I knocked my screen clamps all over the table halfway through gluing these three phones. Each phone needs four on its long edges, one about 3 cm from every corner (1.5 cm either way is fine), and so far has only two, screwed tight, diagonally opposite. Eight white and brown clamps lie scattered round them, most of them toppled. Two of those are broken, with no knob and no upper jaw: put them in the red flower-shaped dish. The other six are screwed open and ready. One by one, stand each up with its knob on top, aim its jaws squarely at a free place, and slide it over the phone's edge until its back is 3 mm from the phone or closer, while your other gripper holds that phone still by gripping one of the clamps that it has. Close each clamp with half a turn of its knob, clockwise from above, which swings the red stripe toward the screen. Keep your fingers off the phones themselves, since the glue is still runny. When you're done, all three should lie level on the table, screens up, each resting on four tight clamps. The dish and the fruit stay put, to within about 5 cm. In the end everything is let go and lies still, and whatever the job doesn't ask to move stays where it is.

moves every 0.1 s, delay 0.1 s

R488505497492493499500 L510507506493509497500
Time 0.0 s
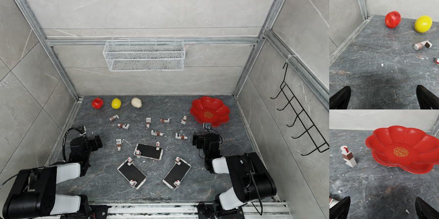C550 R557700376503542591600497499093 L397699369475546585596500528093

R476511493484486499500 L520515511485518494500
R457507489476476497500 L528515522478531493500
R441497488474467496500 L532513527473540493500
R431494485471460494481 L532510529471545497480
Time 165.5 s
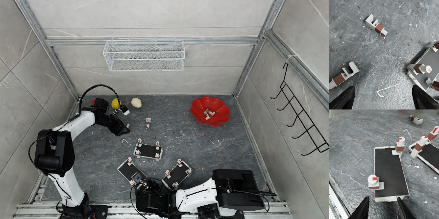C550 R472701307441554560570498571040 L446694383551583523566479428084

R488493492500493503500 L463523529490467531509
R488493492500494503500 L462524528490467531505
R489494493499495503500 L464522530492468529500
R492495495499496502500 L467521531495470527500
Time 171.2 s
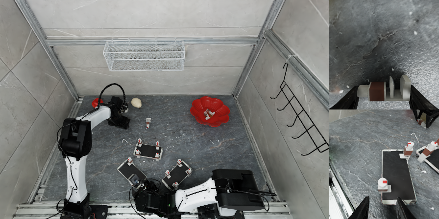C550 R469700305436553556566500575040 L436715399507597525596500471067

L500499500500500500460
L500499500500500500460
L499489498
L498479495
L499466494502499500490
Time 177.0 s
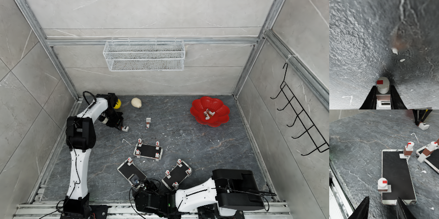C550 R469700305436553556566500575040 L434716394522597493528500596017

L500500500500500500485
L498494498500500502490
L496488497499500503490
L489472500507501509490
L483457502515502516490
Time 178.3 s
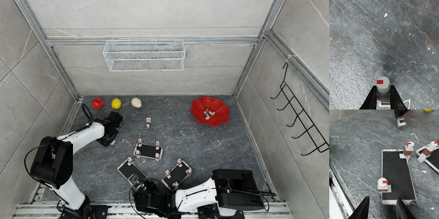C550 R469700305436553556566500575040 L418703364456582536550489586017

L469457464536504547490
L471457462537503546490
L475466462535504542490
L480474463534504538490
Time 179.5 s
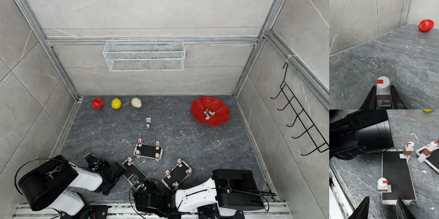C550 R469700305436553556566500575040 L406706339431524568570500571017

L502497502
L502497502
L502497502
L502497502
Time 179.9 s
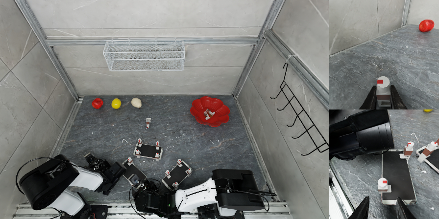C550 R469700305436553556566500575040 L406706339431523568570501571017

L501497502
L501497502
L501497502
L501497502
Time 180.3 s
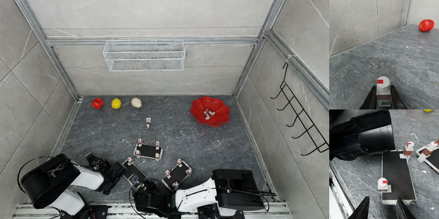C550 R469700305436553556566500575040 L407706339430523568570501571017

L501497501
L500498501
L500498501
hold
L499499499
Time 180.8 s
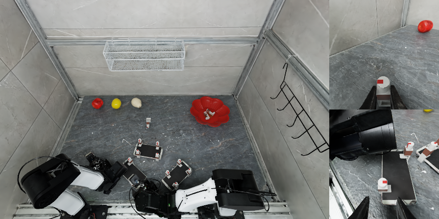C550 R469700305436553556566500575040 L407706339431523568570500571017

L498499499
L498499499
hold
hold
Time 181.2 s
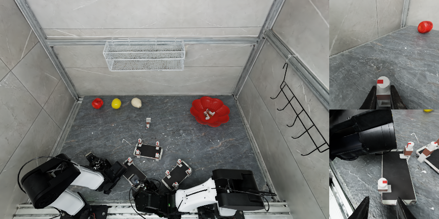C550 R469700305436553556566500575040 L407705339430522568570501571017

hold
L500499500500500500528
L500498500500500500528
R489499504500500503500 L501499499494501497523
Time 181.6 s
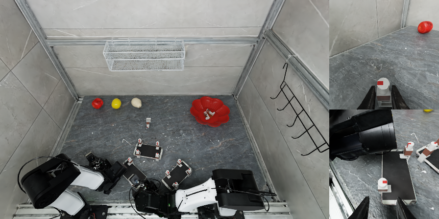C550 R469700305436553556566500575040 L407705339430522568570501571043

R478498507499500506500 L501499497488501494500
R473505512499500506500 L503504494477501482500
R473513516500499504500 L505512489468502472500
R483516515500499501500 L506515485461502465500
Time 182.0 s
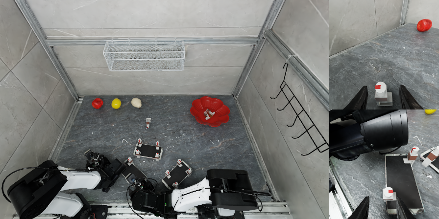C550 R463701307435551556566503575040 L408701340434536566570498571044

R489514511501499499500 L510517482458504463500
R492506505 L514515483457506462500
R493503503 L518511483459507462500
R499507503500499498500 L520508483460508461500
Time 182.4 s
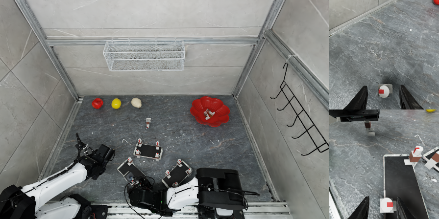C550 R461703309435551557566501575040 L406701339451574546566497575044

R503512503500499497500 L522505483462508460500
R504513502499499497500 L521503485463507461500
R504512502499499497500 L521499486465507461500
R503512502499499497500 L519497492472507466500
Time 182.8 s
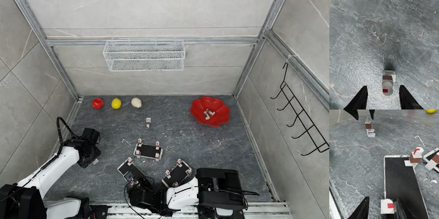C550 R461703309435551557566501575040 L406700338478596516565502576044

R504513503499499497500 L515496497478507471500
R504512503499499497500 L511500499487507481500
R504512503500499497500 L507503502494507489500
R503511501500499497500 L508505501498505493500
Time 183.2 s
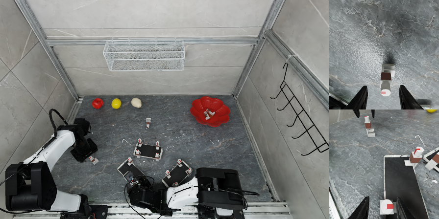C550 R461704310435551556566501575040 L406701340494600500569504573044

R503509500 L508506501500503494500
R501504500 L508505500500501494500
L508504499500500493500
L508503499500499493500
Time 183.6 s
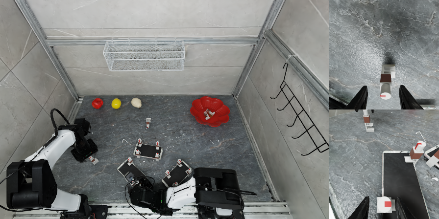C550 R462706310436553556565500576040 L406702340494600500571504570044

L509503499500499493500
L509502498499499494500
L509502498499499494500
L508502498499499494500
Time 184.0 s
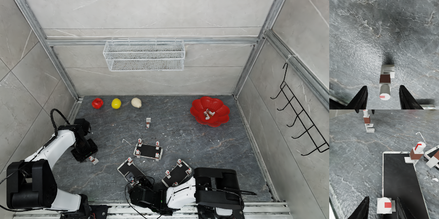C550 R462706310436553556565500576040 L406702340496600500571502570044

L506502498499499495500
L504501498499499497500
L502501498
hold
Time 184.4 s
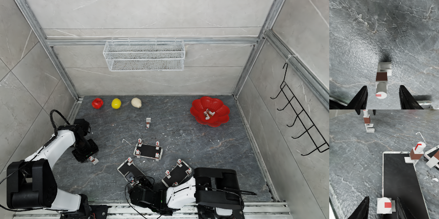C550 R462706310436553556565500576040 L408702340501600500571500571044

hold
hold
hold
R501501500500500500460 L499500501500500501460
R500500500500500500460 L499500501500500501460
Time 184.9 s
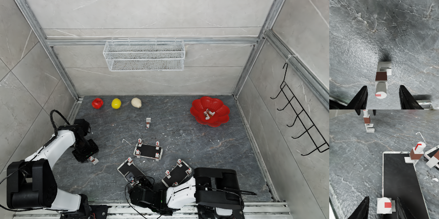C550 R462706310436553556565500576019 L408702340501600500571500571024

R500501500500500500482 L499500501500500501477
R500501499500500500484 L499499501500500501488
R500501499500500500484 L499499501500500501488
R500500499500500500484 L499499501500500501488
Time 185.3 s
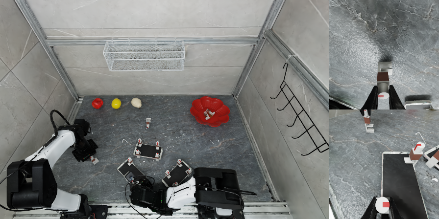C550 R462706310436553556566500576017 L408702340501600500570500571014

R499496500501500501490 L500491498
R499491500503501502490 L502484495500501500490
R499488500503500503490 L507475489498502501490
R499485500503500503490 L512467485498504501490
R499490501502501502490 L533469470496504503490
R500495501502501501490 L550476454493503504490
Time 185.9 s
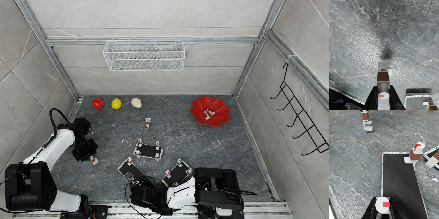C550 R462706310436552556565499576017 L412696336499600497573503569014

R500495501 L563481451494499504490
R500495501 L563484455495494503490
R500495501 L555499461495487504490
R500495501 L549511466495483504490
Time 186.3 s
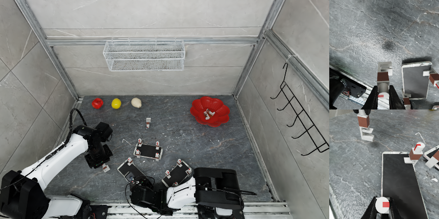C550 R462706310436552556565499576017 L434692323495600492578509562014

R499495501 L533521484499482502490
R500495501 L519528497501482499490
R499495501 L506522503502486498490
R499495501 L502514502501491498490
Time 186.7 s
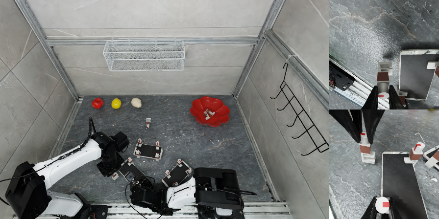C550 R462706310436552556565499576017 L441700319492599491569512572014

R499495501 L501506501500495499490
R498496500 L499503498499497500490
R498496499 L498501497
R498496499 L498501496
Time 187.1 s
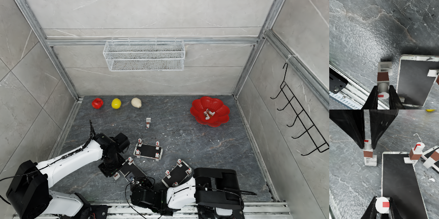C550 R463706310437552557566497575017 L442701320493599492566511574014

R498496500 L498501496
R498496500 L498500496
R498496500 L498500496
R498496500 L498500496
R498496500 L498500496
R498496500 L499500497
R498497500 L499499498
